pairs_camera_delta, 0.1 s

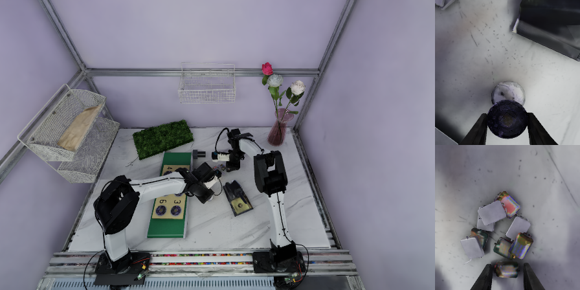R 59 121 1044, -29 60 75, 8 -76 64, 33. L -53 230 909, 24 43 87, 66 58 -47, 42. Camera 897, 0 -63 -77

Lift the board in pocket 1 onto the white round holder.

L: position x=+8 y=+3 z=+14 rotation rx=+0.4 ry=+0.2 rz=-0.3 grip=-6
